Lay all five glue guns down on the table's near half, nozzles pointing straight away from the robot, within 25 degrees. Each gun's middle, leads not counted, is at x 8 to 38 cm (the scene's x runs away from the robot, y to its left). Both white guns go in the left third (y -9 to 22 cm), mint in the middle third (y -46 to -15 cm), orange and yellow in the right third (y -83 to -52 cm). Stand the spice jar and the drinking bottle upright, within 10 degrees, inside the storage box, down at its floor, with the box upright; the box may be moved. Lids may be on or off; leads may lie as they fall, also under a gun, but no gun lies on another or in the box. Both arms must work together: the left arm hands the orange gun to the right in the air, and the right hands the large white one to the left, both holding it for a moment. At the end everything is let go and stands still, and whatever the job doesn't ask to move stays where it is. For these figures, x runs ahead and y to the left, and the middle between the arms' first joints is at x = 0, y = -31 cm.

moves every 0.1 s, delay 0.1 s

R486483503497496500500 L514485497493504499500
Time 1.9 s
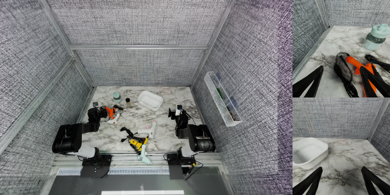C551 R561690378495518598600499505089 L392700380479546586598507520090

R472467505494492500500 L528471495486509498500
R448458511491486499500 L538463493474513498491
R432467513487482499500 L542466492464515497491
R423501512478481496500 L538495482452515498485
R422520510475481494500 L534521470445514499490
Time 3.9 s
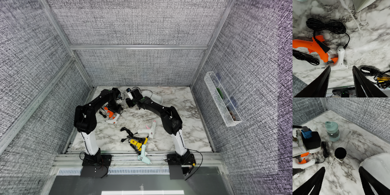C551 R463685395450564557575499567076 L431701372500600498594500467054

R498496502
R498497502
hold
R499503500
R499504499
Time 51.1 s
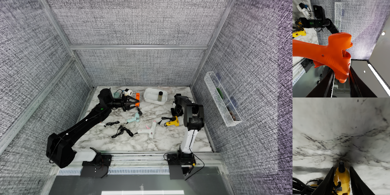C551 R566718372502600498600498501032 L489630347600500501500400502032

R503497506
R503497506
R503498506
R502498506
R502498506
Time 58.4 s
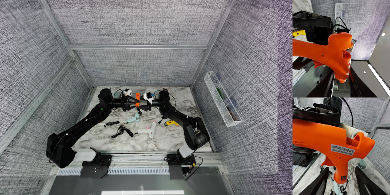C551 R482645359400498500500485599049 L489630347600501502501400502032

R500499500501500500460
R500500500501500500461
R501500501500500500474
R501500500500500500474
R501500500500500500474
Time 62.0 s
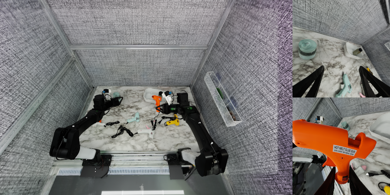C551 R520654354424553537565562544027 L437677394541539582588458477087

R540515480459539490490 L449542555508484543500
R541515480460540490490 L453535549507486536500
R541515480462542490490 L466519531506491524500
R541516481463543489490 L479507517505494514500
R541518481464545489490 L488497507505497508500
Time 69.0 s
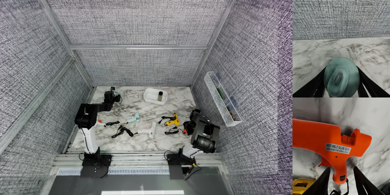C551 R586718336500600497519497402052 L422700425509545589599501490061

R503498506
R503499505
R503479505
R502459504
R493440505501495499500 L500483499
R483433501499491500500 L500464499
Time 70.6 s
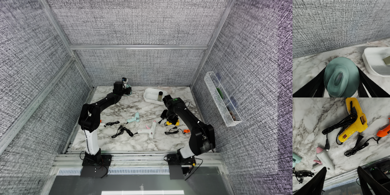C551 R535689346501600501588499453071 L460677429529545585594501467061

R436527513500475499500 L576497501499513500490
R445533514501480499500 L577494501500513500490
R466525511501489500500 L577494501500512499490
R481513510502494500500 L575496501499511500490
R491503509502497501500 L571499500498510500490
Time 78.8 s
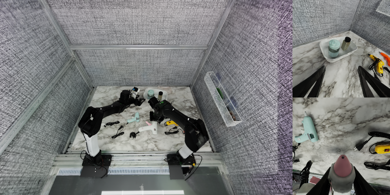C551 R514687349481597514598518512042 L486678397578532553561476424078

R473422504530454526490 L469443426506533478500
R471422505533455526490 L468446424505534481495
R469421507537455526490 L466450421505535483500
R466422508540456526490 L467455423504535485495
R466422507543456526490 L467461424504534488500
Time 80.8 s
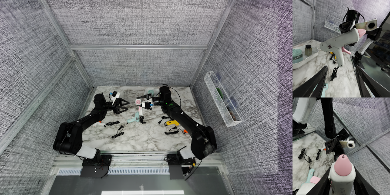C551 R483636355400507504497424565042 L468652359600501501501469405069

R498466486519493509490
R499470488516495507490
R499472489514496507490
R499474491513497506490
R500477493511498505490
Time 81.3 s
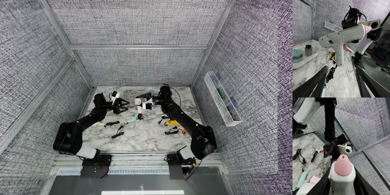C551 R482633353400502499498418558042 L468652359600501501501469405069

R501480495508499504490
R502483497506500503490
R502487498504501502490
R501491500
R501497501
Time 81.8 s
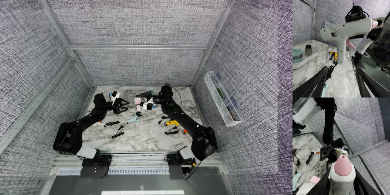C551 R483627351400499498500414551042 L468652359600501501501469405069

R500501503
R500503503
R500503503
R500504502
R500503502
R500503502
R500503502
R500503502
R500503502
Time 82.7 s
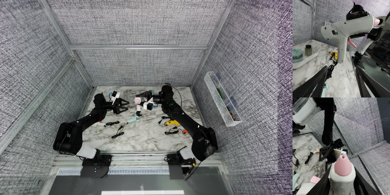C551 R483627351400499498500414551042 L468652359600501501501469405069

R500502502
R500502501
R500502501
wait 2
L518498501502500499500
L537496502504500499500
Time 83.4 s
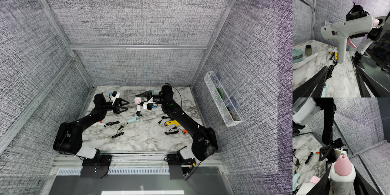C551 R483627352400499498500414552042 L468652360600501501501470405069

L551497503504500499500
L558498506
L547500512502497500500
L537500513502496500500
L521501512501496500500
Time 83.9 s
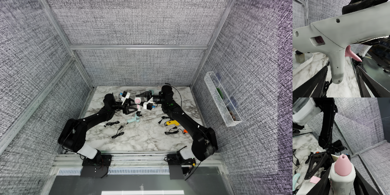C551 R483627352400499498500414552042 L489651358600500497497473404069

L511502510500496500500
L506503508500497501500
L505503506
L505503505
L504502504
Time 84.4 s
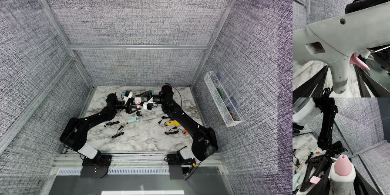C551 R483627352400499498500414552042 L489651360600500500500473404069

L504502504
L502503503
L502503501
hold
hold
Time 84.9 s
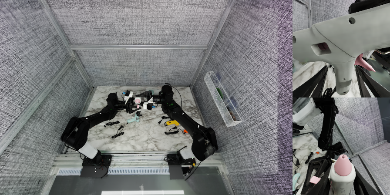C551 R483627352400499498500414552042 L490652361600501501501473404069

hold
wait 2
L500500500500500499460
L500499500500500499460
L500499500500500499460
L499500500500500500467
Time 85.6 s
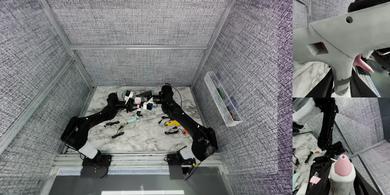C551 R483628352400499499500414551042 L490652361600501501501472404033

L499499500501500500468
L499499500502500500468
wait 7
R500500500499499500527
R500500500499499500527
R500499500499499500524
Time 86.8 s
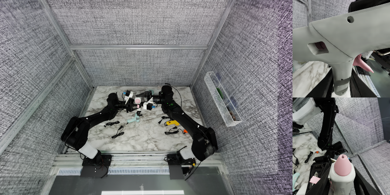C551 R483627352400498499501414551068 L490652361600501501501474403033

R499502500 L500498499
R499503501 L500497500
R499503501 L500497500
R500503502 L500497500
R499504501 L500497500
R519504501 L500497500
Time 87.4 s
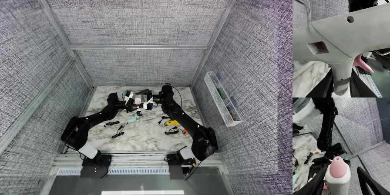C551 R482627352400498498500414551068 L490652361600502501501473404033

R539504501 L500497500
R558510500491508497500 L480498499499499500490
R567517494483514495500 L459500498498498500490
R559523488474520494500 L444506491486492506490
R551530490467525493500 L439508482475487511490
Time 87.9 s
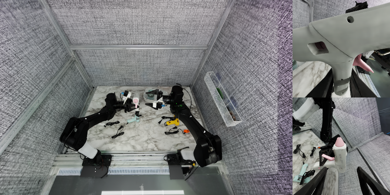C551 R505629353401503515507421561068 L478654362600504509510465407033

R545539495461530494500 L449511473466484514490
R546546500458534495500 L457521470460482516490
R548549502457538496500 L460537473454478517490
R549548502458540498500 L460546475450474518490
R549547502460541499500 L458543475451472518490
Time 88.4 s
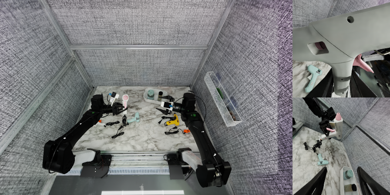C551 R520638352414520546531448580068 L462656355593525527537438431033

R550547502462543501500 L457537472453471518490
R551547501464545502500 L456530472456469517490
R552546500466546503500 L456527471457468516490
R553544500469548503500 L456526470459466516490
R555543500471549504500 L456526469460464515490
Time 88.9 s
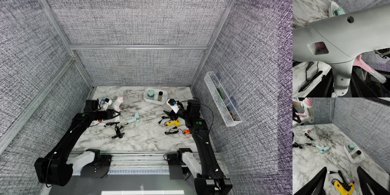C551 R537650353445544571571480568068 L446667347571559539568427488033

R556543499473550504500 L456525468461463515490
R556541498475551505500 L455524468462461516490
R555538497478551504500 L454523468464460516490
R553536497480551504500 L454523468465459516490
R539527497487537502500 L452526466466458517490
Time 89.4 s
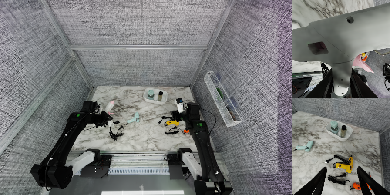C551 R556662353486565575598497520068 L430675338539585535571448548033

R525518498492524501500 L450527465466457517490
R513508498497512500500 L444531461466456518490
R506503498500507500500 L439533458467456518490
R504502499501504500500 L436539454471463515490
R502501499501503499500 L436545449473470512490
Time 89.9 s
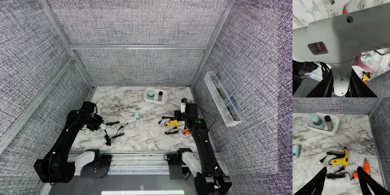C551 R561667353499571570600500501068 L411685331509598518538480590033

L441550447478481508490
L447549452484491505490
L454550459489501504490
L460551463490506504490
L476546473492509503490
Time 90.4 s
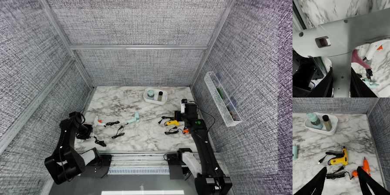C551 R562668352502571570600499499068 L389702317502600507514493599033

R500499502 L489543479492510501490
R500499502 L500538483492508500490
R499499502 L508541482491506497490
L515535476489504494490
L518527471486502492490
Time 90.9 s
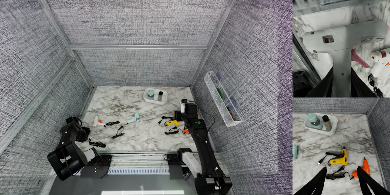C551 R562667353502571571600499499068 L381712320493599514521488597033

L520520467485501491490
L523518464483501490490
L523518463483501490490
L524517463483501490490
L524517463483501490490
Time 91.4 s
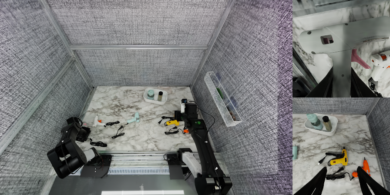C551 R562667353501570571600499499068 L380713321492599515521487597033

L524516463483501490490
L524516463483501490490
L523516463483501490490
L518513472487500495490
L512510482491500501490
L507508490493500507490
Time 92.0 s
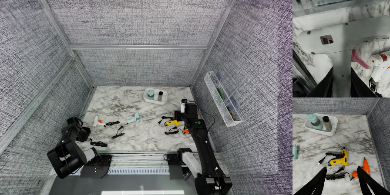C551 R562667353501570571600499499068 L380714322490598515522488597033

L501506497497499511490
L501509494495497516490
L501511490493496522490
L500508488492495517490
L498505486493495511490
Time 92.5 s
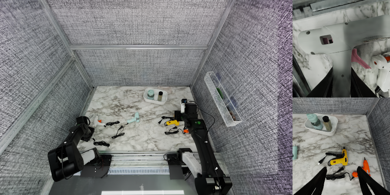C551 R562667353501570571600499499068 L382717324471595513527495596032

L496502485494494505490
L496501485495496504490
L496501486495497503490
L497501487495498502490
L498500488495498502490
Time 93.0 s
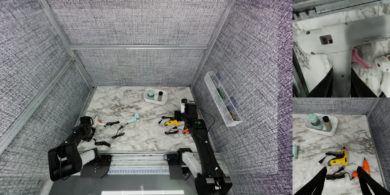C551 R562667353501570571600499499068 L381717323467594511523497597032

L500500490496499501490
L501501491497500500490
L501501494
L502501497
hold
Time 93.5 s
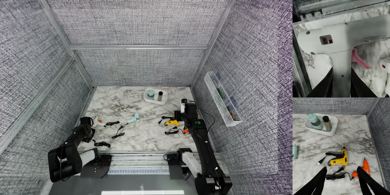C551 R562667353501570571600499499068 L380717321465593508522500598032

hold
L501501499499500499527
L501501499499500499527
L501501499499500499524
L500500502
L500500504
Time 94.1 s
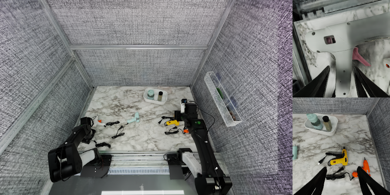C551 R562667353501570571600499499068 L381717319466594506522502598058

L500500504
L499499504
L499498504
L499498504
L506480503
L513462501
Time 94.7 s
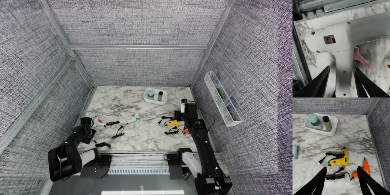C551 R562667353501570571600499499068 L381717319466594505522503598058

L522442506503508501500
L527434507502515501500
L530440509500527502500
L529449511500535503500
L528459515501542505500
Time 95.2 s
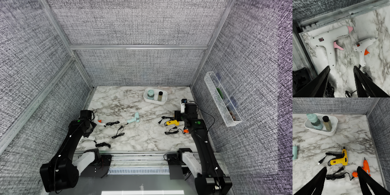C551 R562667353501570571600499499068 L391690330468591527550492586058

L528464520504546506500
L529467525507548508507
L530467529511550509507
L531466534515551510507
L532462538518551511500
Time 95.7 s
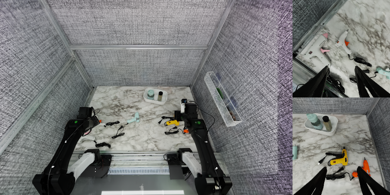C551 R562667353501570571600499499068 L399680338480586547586493550066

L532461539520548512500
L532461539521545512500
L524469529517532508500
L517476520513521505500
L511481513510512502500
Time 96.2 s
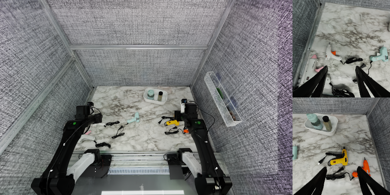C551 R562667353501570571600499499068 L406672348495577564600500508068

L508485510508507500500
L507486508507505500500
L506486508506504499500
L505488506506503499500
L503491505504502499500
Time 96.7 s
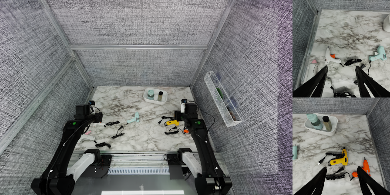C551 R562667353501570571600499499068 L407669350498574568600501502068

L502496502
hold
hold
hold
hold
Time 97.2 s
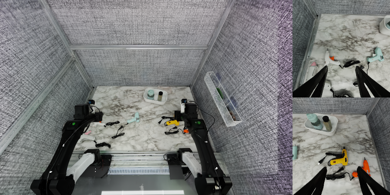C551 R562667353501570571600499499068 L408668351499572569600500501068

hold
hold
hold
hold
hold
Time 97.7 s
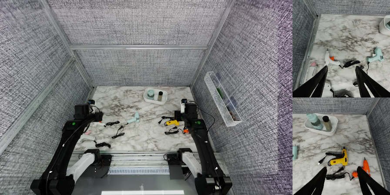C551 R562667353501570571600499499068 L408668351500572569600500501068

hold
hold
hold
hold
hold
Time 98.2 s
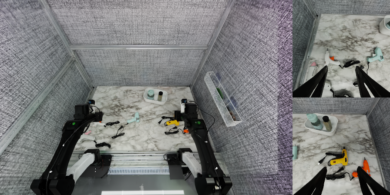C551 R562667353501570571600499499068 L408668351500572569600500501068

done
